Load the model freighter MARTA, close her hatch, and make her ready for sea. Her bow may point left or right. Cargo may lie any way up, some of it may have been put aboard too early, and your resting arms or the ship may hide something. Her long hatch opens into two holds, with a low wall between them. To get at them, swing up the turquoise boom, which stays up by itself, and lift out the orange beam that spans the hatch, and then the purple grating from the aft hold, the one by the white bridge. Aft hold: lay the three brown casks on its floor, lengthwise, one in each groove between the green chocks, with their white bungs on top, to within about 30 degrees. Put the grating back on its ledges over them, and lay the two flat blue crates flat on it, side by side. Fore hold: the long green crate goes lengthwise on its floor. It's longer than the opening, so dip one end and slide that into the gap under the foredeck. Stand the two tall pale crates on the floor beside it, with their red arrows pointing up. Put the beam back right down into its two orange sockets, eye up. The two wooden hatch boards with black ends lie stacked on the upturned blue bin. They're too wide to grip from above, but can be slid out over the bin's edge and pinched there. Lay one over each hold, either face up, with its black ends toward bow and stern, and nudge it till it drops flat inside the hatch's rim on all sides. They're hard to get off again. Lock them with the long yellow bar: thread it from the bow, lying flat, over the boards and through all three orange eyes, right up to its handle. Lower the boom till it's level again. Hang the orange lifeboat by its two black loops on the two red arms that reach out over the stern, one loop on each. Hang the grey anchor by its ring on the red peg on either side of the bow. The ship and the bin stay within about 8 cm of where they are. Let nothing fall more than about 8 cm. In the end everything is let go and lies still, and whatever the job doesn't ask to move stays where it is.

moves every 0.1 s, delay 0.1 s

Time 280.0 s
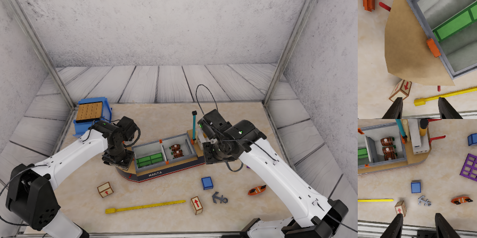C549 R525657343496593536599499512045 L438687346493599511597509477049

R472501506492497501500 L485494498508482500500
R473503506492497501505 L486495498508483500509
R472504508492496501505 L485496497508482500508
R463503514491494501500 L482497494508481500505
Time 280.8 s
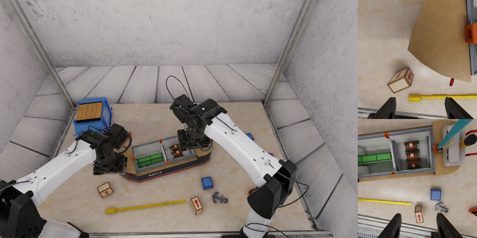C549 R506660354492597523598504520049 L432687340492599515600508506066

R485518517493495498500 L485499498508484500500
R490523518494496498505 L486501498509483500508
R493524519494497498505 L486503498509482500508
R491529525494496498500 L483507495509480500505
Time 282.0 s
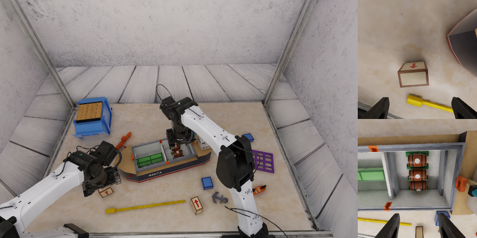C549 R497684371497600509597501526054 L423696331488598519590502543079

R498515505498498499500 L491501503506493501500
R499515505497499499500 L492500504506494502500
R500514504497499499500 L492499504505494502500
R500514503497499499500 L492500503505494502500
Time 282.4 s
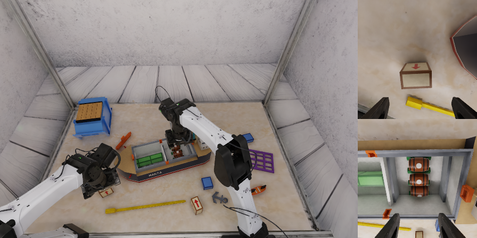C549 R497688372497600508596501527054 L422697330488597520589501546080

R500513503497499499500 L492500503505494502500
R500513502497498499500 L492500502505495502500
R500511501497499499500 L493498504505495502500
R501509500497499499500 L493497504505496502500
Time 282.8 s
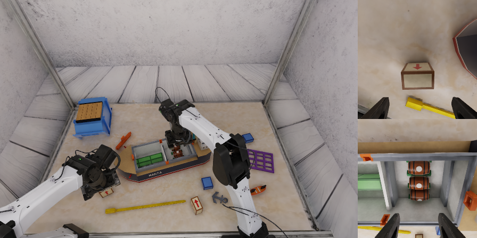C549 R496690373497600507596501527054 L422698330488597520588501548080

R501506499 L493497505504496502500
R502505499 L493497504504497503500
R502505499 L494498504503498502500
R502505499 L496499502503499502500
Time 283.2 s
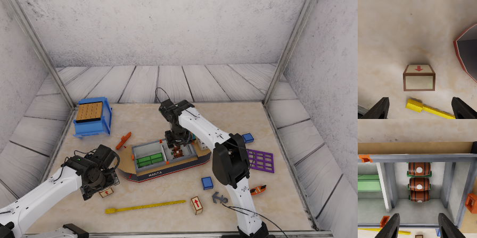C549 R496691373497600507596501528054 L421697331487597522587501550080

R502505498 L498499501
R502503498
R501501498
R501500498
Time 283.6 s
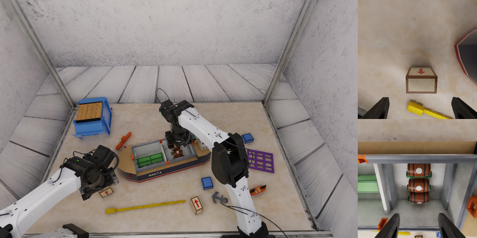C549 R496692373498600505596501528054 L420697331485596524586501551080

hold
hold
hold
hold
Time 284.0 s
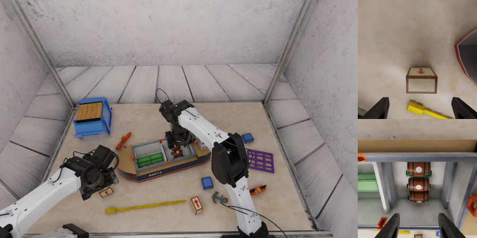C549 R497692373498600505596501528054 L420697331485596524586501551080

R499508501
R498515503501500501500
R498523502
R500528500500500500500
R499519501
R498514503501500501500
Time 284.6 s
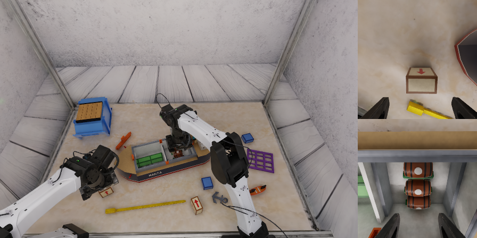C549 R497699372499600503596500528054 L420697331485596524586501551080

R498513503
R499515500
R501516499499500499500
R500514499
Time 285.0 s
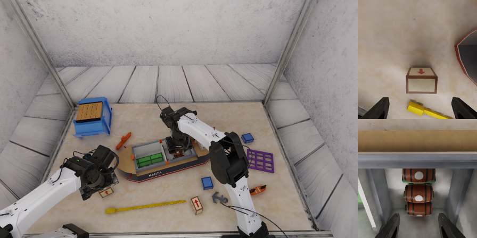C549 R497702372499600503596500528054 L420697331485596524586501551080

R500513500
R500512499
R501512498499500499500
R500511498
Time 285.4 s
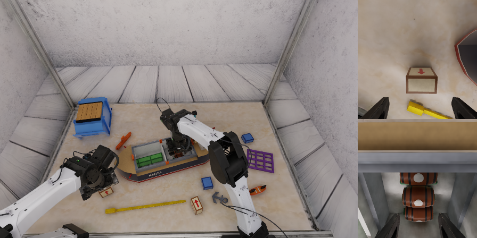C549 R497704372499600503596500528054 L420697331485596524586501551080

R501512498
R501513497
R501510498
R500508499
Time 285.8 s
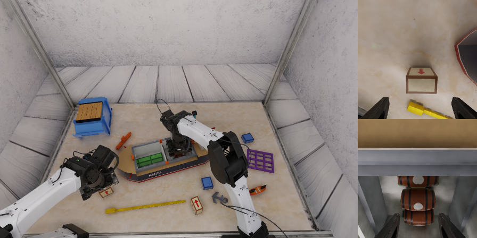C549 R497706372500600502596500528054 L420697331485596524586501551080

R499506499
R500506499
R500506499
R500506498
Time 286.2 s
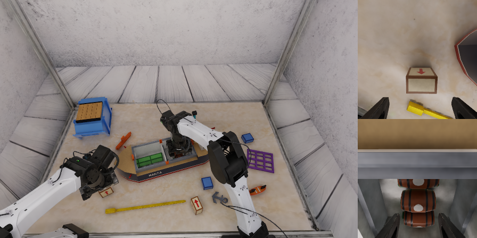C549 R497706372499600503596500528054 L420697331485596524586501551080

R500505498
R500503499
hold
hold
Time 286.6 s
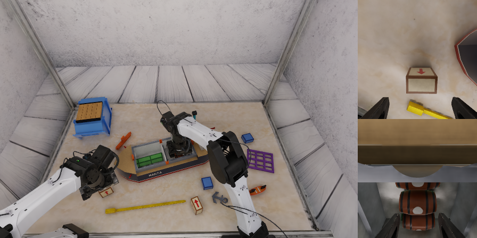C549 R497707372499600502596500528054 L420697331485596524586501551080

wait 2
R500500499499500500500
R500500498
R500500498
hold
R500499498499500500478
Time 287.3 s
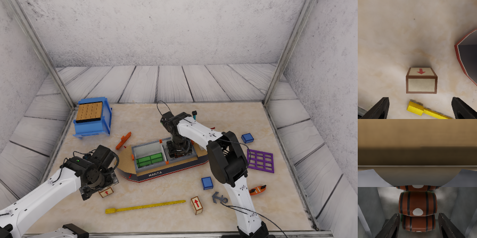C549 R497708372500600502596500528054 L420697331485596524586501551080

R500499498499500500478
R500499499499500500488
R501499499499500500492
R501499499499500499492
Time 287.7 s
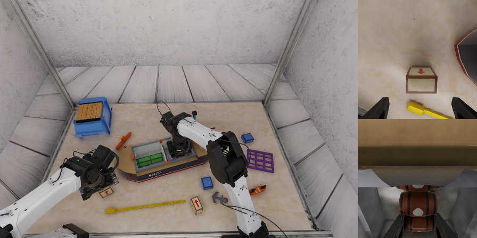C549 R497708372500600502596500528041 L420697331485596524586501551080

R500499498499500499492
R500496498
R501492499
R501486500
R500481501
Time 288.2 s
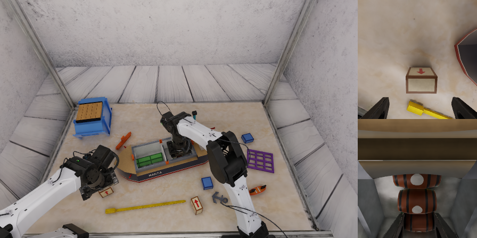C549 R498707371501600500596499528041 L420697331485596524586501551080

R499476502503500501490
R499472502504500502490
R500469502505500502490
R500464503507500503490
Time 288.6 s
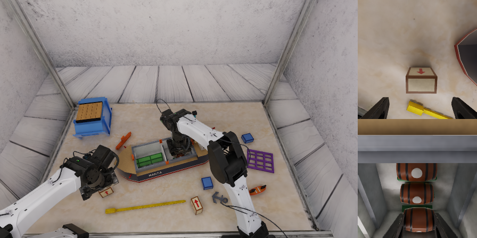C549 R498703371501600499596499528041 L420697331485596524586501551080

R499458504508500503490
R499455504509500504490
R498457505509500504490
R499462503508500503490
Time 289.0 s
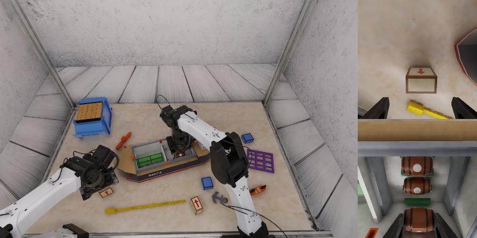C549 R498696371499600502596500528041 L420697331485596524586501551080

R500470503507500502490
R500476502506500502490
R500479502506500502490
R499479503506500502490
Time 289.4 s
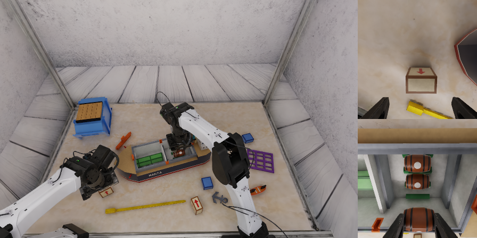C549 R498694371499600502596500528041 L420697331485596524586501551080

R499479504507500502490
R499479504507500502490
R499481504506500502490
R498487503505500501490
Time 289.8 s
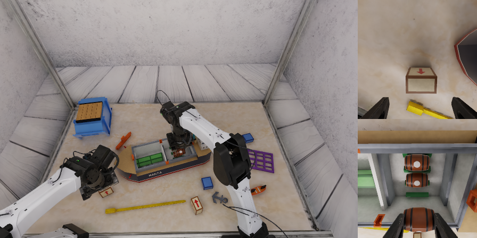C549 R498690371498600506596500528041 L420697331485596524586501551080

R499496503
R500502501
R500504501
R500504501
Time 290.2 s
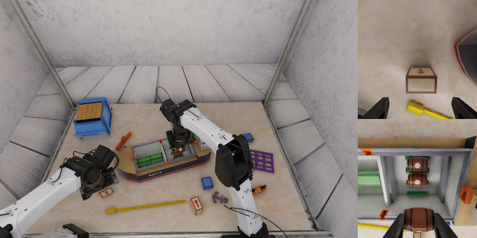C549 R498688372498600509596500528041 L420697331485596524586501551080

R499504501
R500504500
R500504500
R500504500
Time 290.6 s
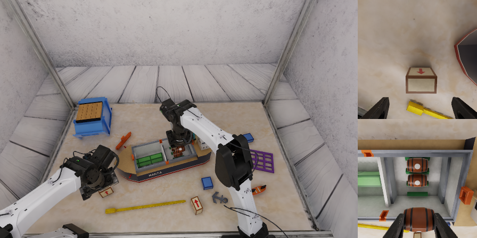C549 R497688372497600509596500528041 L420697331485596524586501551080

R500504499
R501504499
R501504499
R504498485497500500490
R508492472497501500490
R510483461497501500490
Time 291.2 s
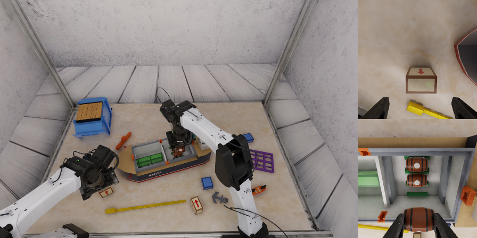C549 R499691369500600506596499528041 L420697331485596524586501551080

R505477472
R506478469
R508486464498501502490
R511491458497501501490
